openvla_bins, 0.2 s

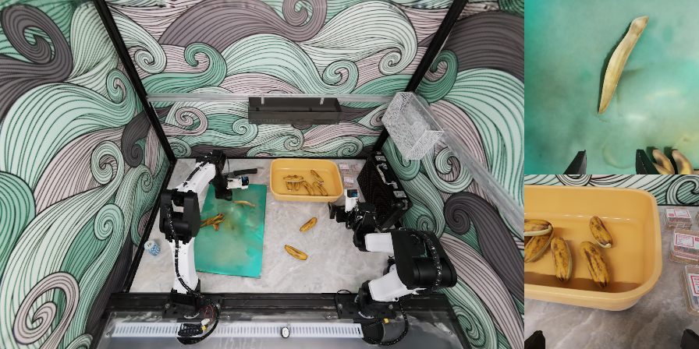R 346 128 949, -14 -44 89, 99 -8 12, 93. L -150 96 969, 23 55 80, 17 79 -59, 33. Camera 892, 0 -65 -76

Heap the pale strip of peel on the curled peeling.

128 128 128 128 128 128 255 135 125 132 127 137 137 92
